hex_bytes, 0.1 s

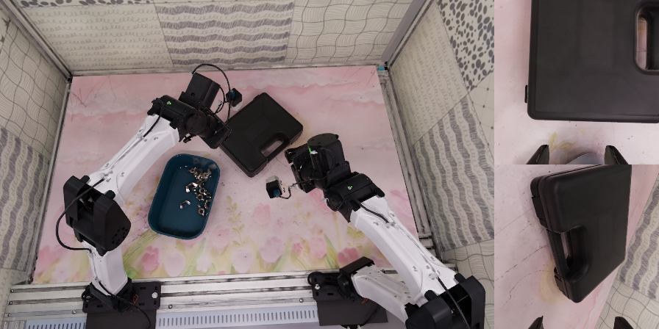R 119 752 322, -36 72 59, -39 -69 61, 50. L -71 764 411, 33 89 31, 68 0 -73, 41. Camera 924, 0 92 38, 100 0 0

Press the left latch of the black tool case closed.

7F980080180380880875D7F180C7E47FD7F4804757
